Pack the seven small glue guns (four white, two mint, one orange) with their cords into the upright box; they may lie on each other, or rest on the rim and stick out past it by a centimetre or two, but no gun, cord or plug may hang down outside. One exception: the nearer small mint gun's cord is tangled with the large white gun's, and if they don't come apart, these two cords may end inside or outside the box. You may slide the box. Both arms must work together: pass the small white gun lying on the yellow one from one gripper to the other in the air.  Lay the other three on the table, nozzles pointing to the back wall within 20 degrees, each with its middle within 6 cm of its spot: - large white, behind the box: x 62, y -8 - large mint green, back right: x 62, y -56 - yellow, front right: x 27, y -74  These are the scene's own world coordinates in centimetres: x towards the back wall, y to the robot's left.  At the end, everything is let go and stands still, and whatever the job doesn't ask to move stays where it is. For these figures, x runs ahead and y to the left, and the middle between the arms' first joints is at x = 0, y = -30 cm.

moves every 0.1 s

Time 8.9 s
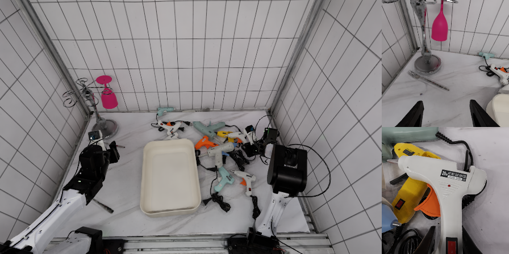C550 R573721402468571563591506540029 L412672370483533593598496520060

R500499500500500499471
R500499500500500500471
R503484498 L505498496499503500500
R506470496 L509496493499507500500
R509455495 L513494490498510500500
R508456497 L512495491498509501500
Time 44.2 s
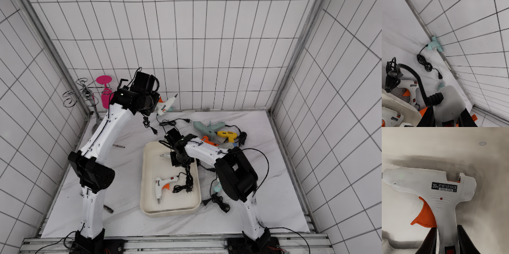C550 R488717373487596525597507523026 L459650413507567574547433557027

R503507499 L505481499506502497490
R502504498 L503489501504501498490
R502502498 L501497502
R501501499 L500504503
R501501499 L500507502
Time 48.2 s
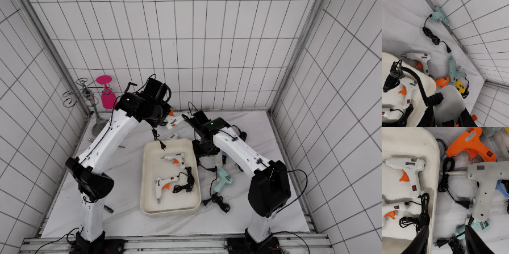C550 R516687368492596526598503520047 L474651392517577561562443554027

R528489498509495503500 L503514462494511504490
R528491497508495503500 L502521467494509505490
R529491497508495503500 L505523478498507503490
R527490498509495503500 L506524487501505501490
R528491497508495503500 L504527491502503500490
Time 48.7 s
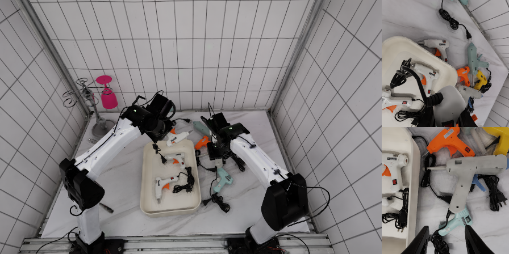C550 R530686366491595530598503521047 L474668382514585550570456556027

R518491499508495502500 L503512496504502499490
R518492499508495502500 L503509494506502498490
R520493498507495502500 L502512490506502498490
R526494495507495502500 L499522483504502500490
R520492498507496502500 L500514488503501500490
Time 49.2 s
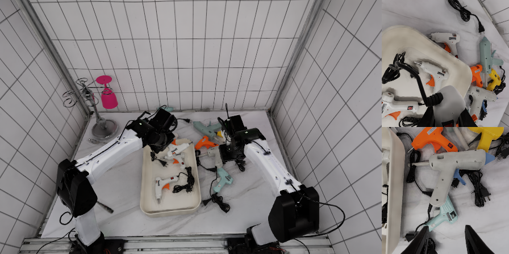C550 R542686364491594533598502521047 L474681377513586549572458555027

R518492497508494502500 L500512486503501499490
R519493498508494502500 L500511481503501498490
R525495496507494502500 L498518473
R519493498507495501500 L499511479
R518493498508494501500 L498512478502500499490
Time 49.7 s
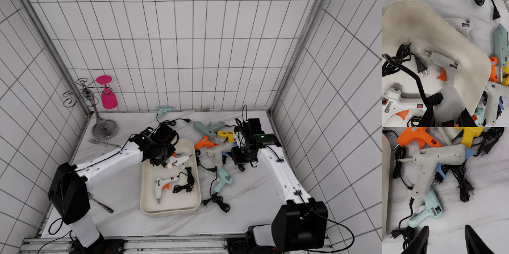C550 R553685362490593537598502521047 L475691369513587548574459553027

R520494497508493501500 L497514477
R526495496508494502500 L495520469501499500490
R519494499507494501500 L496513475
R516494499508493501500 L496513477501499499490
R518494498508493501500 L496514477501499499490
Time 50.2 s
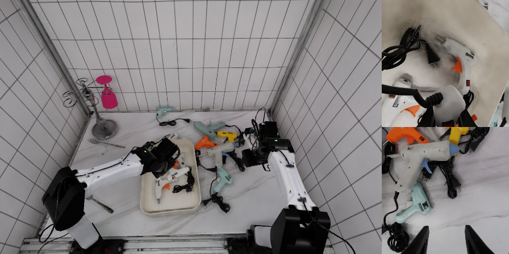C550 R563685360490591539598502522047 L474699360512588547575461553027

R523494497508494501500 L494519471
R518493499508494501500 L496514476
R512494499507493501500 L496511480501499499490
R509495499507493501500 L497506485
R509495499507494501500 L496506485
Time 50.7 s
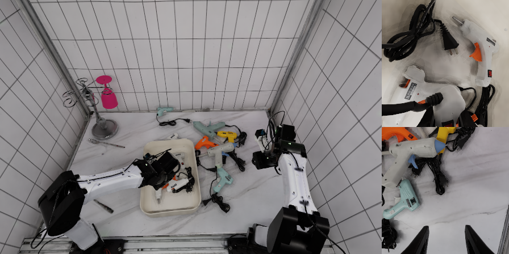C550 R574685358489590542597502523047 L474708351512588546576462553027

R507495500506494501500 L496506485501499500490
R504494501506494500500 L495506486
R502494501506494500500 L494505487
R502495501505495501500 L494505488
R502495501505496501500 L493504489
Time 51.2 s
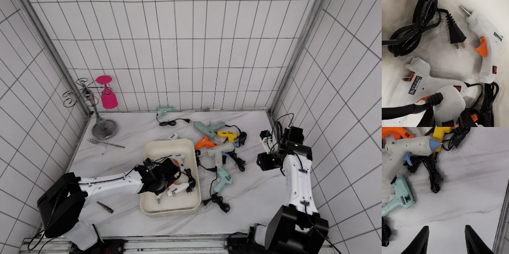C550 R577685357488589544597501525047 L474711347512588546575461554027

R502495501505496501500 L493505488499500501490
R501496502505496501500 L492505487
R499496502504496501500 L492505489
R497496502504496501500 L492503490499501503490
R495496503504496501500 L492503491498501503490
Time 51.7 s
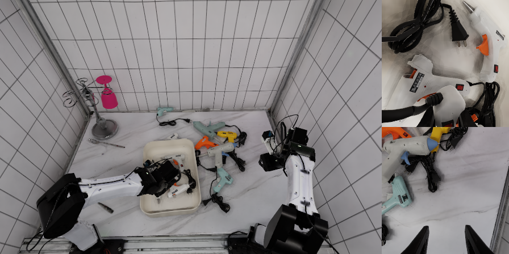C550 R580685357488588545597501525047 L474712346513587547574460554027

R495496503504497501500 L491502491498501503490
R495497503504497501500 L491502492498501503490
R496497503503497501500 L491502492498501503490
R496497503503498501500 L492502492498501503490
R497497502503499500500 L493502493499501503490
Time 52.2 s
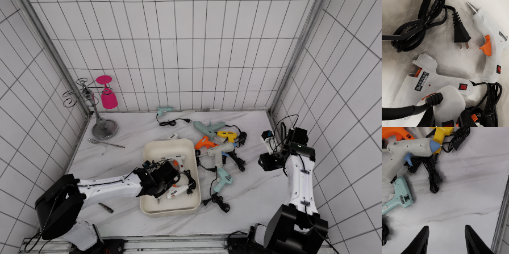C550 R579684357486588546596501527047 L473712345512588546575461554027

R498497501 L495501495
R499498500 L497501498
hold
hold
hold
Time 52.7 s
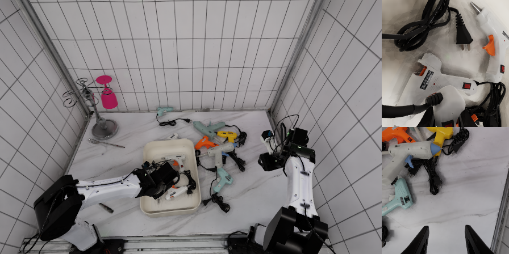C550 R579684357486587548596500527047 L472712344511588546575462554027

hold
hold
L500500501500500500530
L500501500500500500530
L500500501500500500525
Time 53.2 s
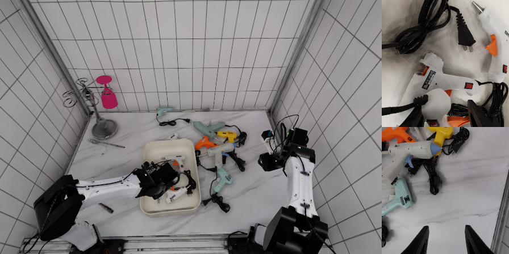C550 R579684357486587548596500527047 L472713343510589545576464554055

L502500502
L502499502
L502499502
L502476502
L502453502
L502432505
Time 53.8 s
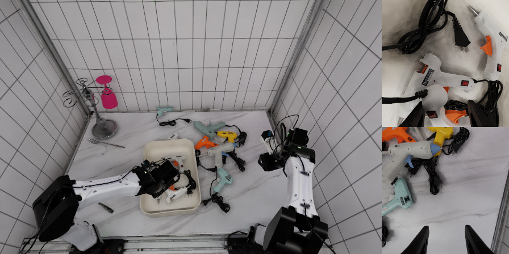C550 R579684357486587548596500527047 L473706344510589545576464554055

L500422507
L492443517503503502500
L485469525504505507500
L481488530504506509500
L486496536506508509500
